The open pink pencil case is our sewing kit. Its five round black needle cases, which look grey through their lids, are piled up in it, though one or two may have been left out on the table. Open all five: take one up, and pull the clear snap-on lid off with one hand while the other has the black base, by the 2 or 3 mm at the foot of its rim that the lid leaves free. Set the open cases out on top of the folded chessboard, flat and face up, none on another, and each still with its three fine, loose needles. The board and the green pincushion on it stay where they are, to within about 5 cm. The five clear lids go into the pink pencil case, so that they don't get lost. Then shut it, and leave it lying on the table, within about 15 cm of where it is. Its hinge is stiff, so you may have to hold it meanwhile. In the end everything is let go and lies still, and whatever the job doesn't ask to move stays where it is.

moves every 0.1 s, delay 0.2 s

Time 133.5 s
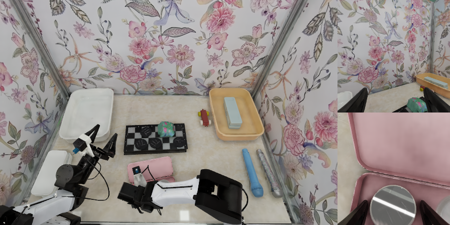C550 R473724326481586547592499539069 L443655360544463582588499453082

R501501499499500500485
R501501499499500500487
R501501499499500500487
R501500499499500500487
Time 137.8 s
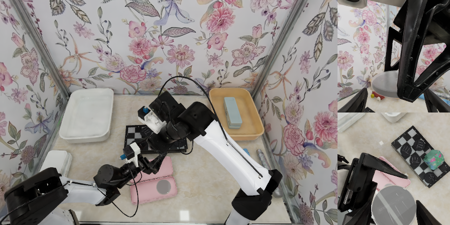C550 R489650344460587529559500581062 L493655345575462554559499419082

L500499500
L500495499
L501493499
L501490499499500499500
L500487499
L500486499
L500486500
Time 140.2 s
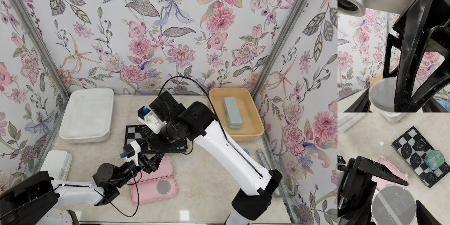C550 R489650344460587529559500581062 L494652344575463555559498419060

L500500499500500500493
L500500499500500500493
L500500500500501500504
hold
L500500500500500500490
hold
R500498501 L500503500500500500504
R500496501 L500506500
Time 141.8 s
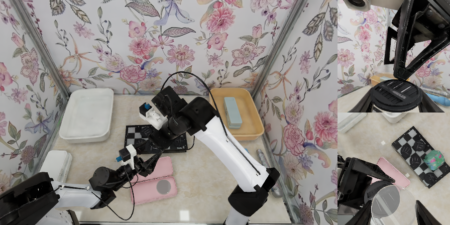C550 R495651350462588528561501579062 L484655342574463556560498420060

R493560482504506503490 L459509520499499503504
R468556479507513505490 L479514510496499504500
R451552478509520506490 L492512500497499503500
R450552480509526507490 L488509504498494502490
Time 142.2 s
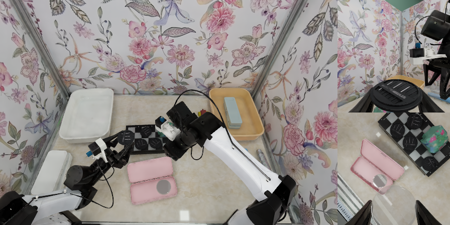C550 R498676342469591526564500577062 L465652349569459561566500425060

R455552483508531507490 L484511509497491502490
R456555484507533507490 L482512512497488503504
R459558485506534506490 L480511513497487503500
R463559485506534505490 L480511513498486503500
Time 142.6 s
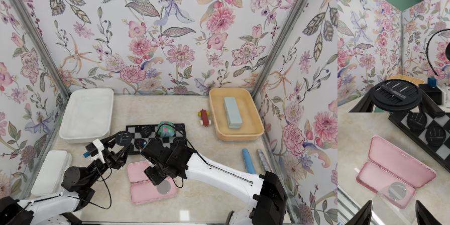C550 R482696331474590535577498563062 L461652350565459564570499429060

R473550491506528505490 L484513512497488503490
R483543497506521505490 L488513510497491503490
R494535504506515505490 L492512507498494503504
R500533506505510504490 L494510505498495502500
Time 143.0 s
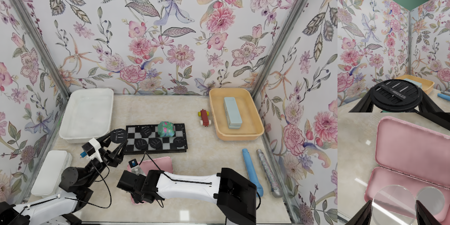C550 R473712325481589540588497547062 L458652352560460569575499434060

R502527506505507503490 L495510504498496502500
R502522504504504502490 L496510503498497502490
R501516504504503501490 L497510503498497503490
R502514504504503500490 L497508503499498502504
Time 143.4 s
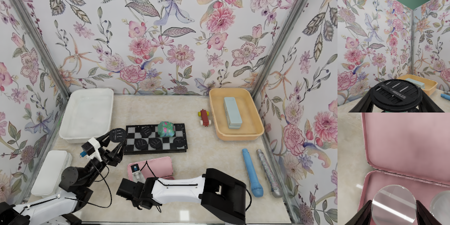C550 R472721326481588543591500541062 L457653352559460571577499436060

R504512503504503499490 L498505503
R507509502503502498490 L499503502
R508506501503502498490 L500500499501500500490
R508505501503502498490 L500498499
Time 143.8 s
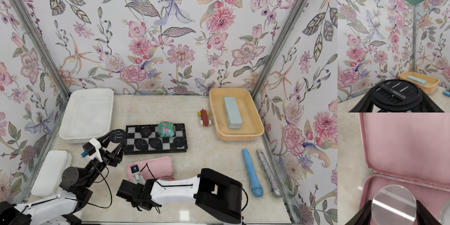C550 R471723326479588544591501541062 L456655353558463573578499437060

R509505501503502498490 L500498499501500500504
R509505501503502497490 L500498499
R508504501502502498490 L500498499
R504501501 L500498499
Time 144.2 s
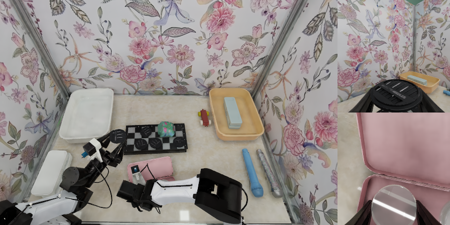C550 R472724326480587545592500540062 L456655353558463572578500437060

R503501501 L500498499500500499490
R503501500
R503501500 L500500500500500500504
R502501500
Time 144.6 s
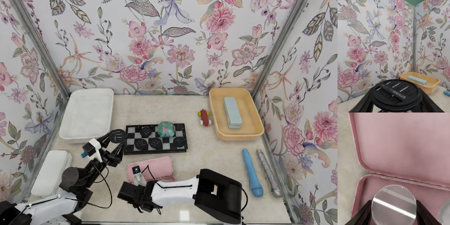C550 R472724327481587546592500539062 L456655353558462572578500438060

R502501499
R502501499 L501500500500500500490
R502501499
R502501499 L501500500500500500504
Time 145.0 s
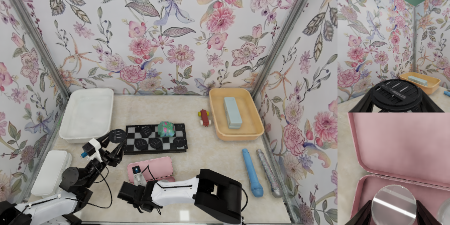C550 R472724327481586546592500539062 L456655353557462573578500438060

R502501499
R502501499
R502501499 L500500500500500500490
R502501500
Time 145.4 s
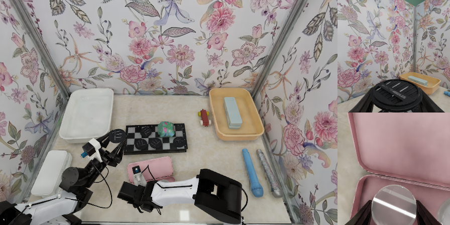C550 R472724327481586546592500539062 L456655353557462573579500438060

R502501500500499499514 L500500500500500500504
R501500500500499499514
R501500499500500499511
L500500500500500500490
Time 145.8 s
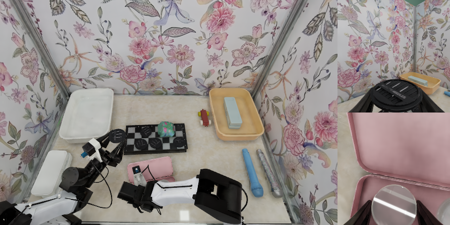C550 R473724327481586547592499538074 L456655353557462573579500438060

hold
L500500500500500500504
R499489499
R499478498
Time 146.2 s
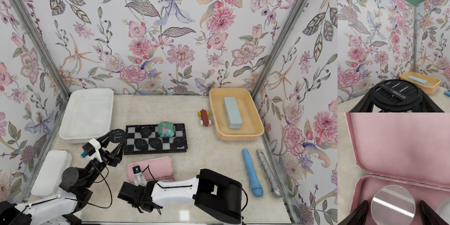C550 R473724327482586547592499538075 L456655353557462573579500438060

R500462499 L500500500500500500490
R498447501 L500500500500500500504
R499433507501496506500 L503500498
R504428513501493507500 L506500497
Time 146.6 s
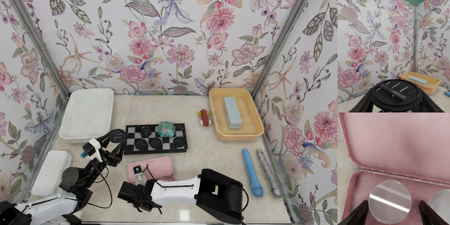C550 R476718326486588545592494539075 L456655353557462573579500438060

R521425521501486505500 L512500493500500500490
R532423530501481503500 L516500491
R539421534501476503500 L517501490500499500504
R539419532501472503500 L516501491
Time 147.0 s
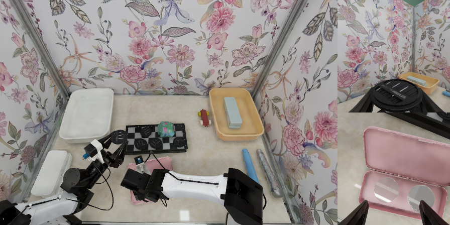C550 R484698333479588543588497548075 L461655350559462571577500436060

R538421529501470503505 L515501492499497500500
R538423526501468502505 L514500493500497500490
R530421523501468502500 L520498490500502500504
R522418520501469502500 L527497486501507500500
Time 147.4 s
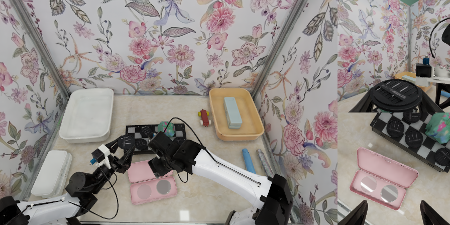C550 R497678344471588538578499562079 L466656346560463571576500435060

R494427508501476502500 L544493485501517499500
R473443497499483500500 L556490486502525498490
R464473481496488499500 L556488498502520497490
R466491474496493499500 L552486503502514496504
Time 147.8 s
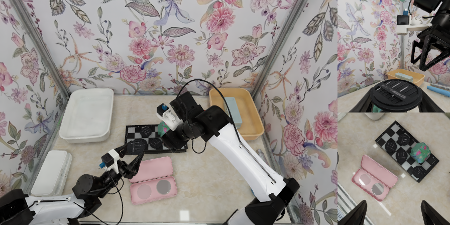C550 R500652352462586535564498577079 L478658343569466564568501427060

R480501478497498500500 L537482503503508495500
R486497489 L524479502503505495500
R492495501502503503500 L511478501502503496500
R494496505503503504500 L507479500501503497500
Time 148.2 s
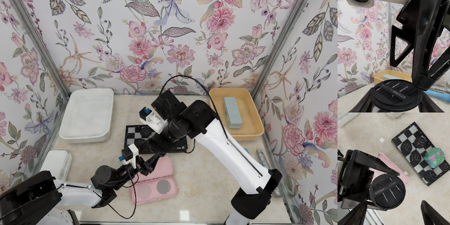C550 R491651344462589526557500582079 L492656345575465556561501420060

R495496505503502504500 L505486499500503498490
R494494505503502504500 L504490498
R494489505504501505500 L503490498500502498504
R494488505504501505500 L502489497500502498500
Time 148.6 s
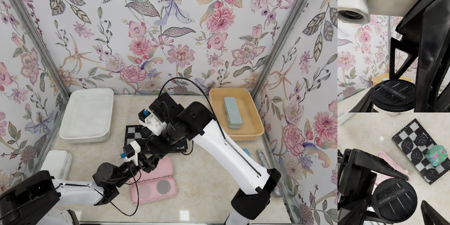C550 R491653344464590526558500581079 L493653346575464556560501420060

R494488505504501505500 L502489497500502498500
R494489505504501505500 L502489498501502497490
R495489504503501505500 L502491498501502497490
R497491503503500503500 L502495498500502498504
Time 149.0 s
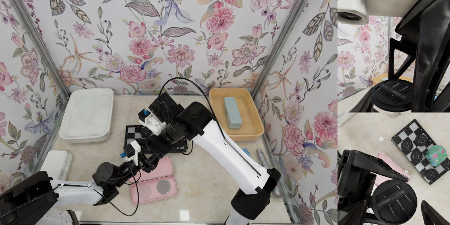C550 R490652344463589527559500581079 L493651345575463556560501420060

R498493501502500502500 L501498498
R499496500
L501499499501500500490
hold
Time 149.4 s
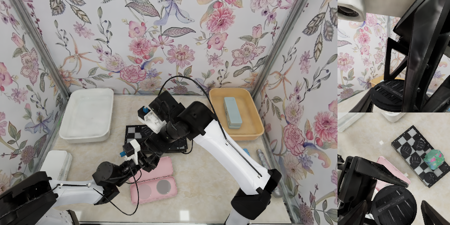C550 R489650345461587529559500581079 L493651345575463555559499419060

L500500500501500500504
hold
hold
L500501501500499501490
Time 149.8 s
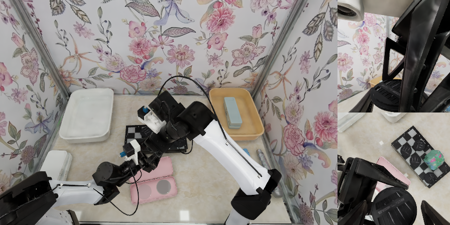C550 R489650345461587529559500581079 L494650345575462554558500419060

L500502502
L500502502500499501504
L500503502
L500504502
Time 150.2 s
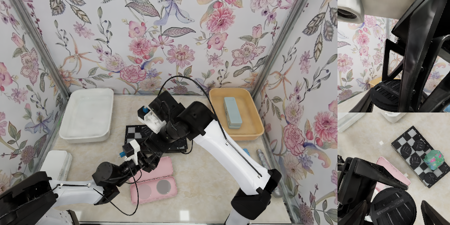C550 R489650345461587529559500581079 L494650344575462554558500419060

L500504502500500501490
L500503502
L500502501500500500504
hold
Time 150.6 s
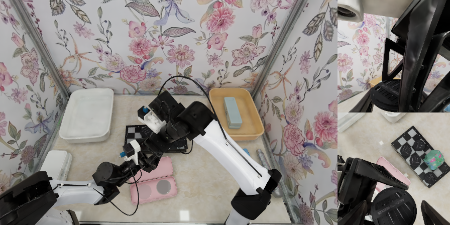C550 R489650345461587529559500581079 L494651345575462554558500419060

hold
L500501500500500500490
L499501500
L499501500500500500504
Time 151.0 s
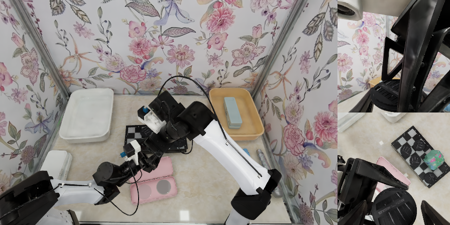C550 R489650345461587529559500581079 L494651345575462554558500419060

hold
hold
L500502501499500501490
L500502501
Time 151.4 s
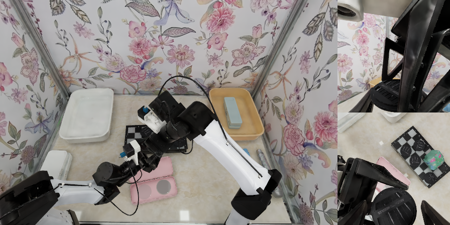C550 R489650345460587529559500581079 L494650344575462554558500419060

R500501500500500500469 L500502500499500501504
R500501500500500500469 L500502500
R500501500500500500484 L500502500
R500501500500500500490 L500502500499500501490
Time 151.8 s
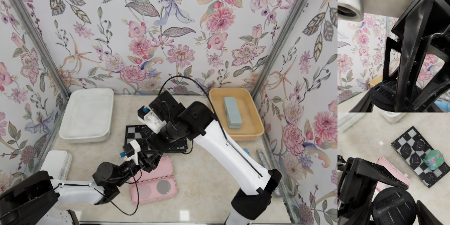C550 R489650345460587529559500581060 L494650345575462554558500419060

R500501500500500500490 L500502500
R500501500500500500490 L500502500499500501504
L500502500
L500502501
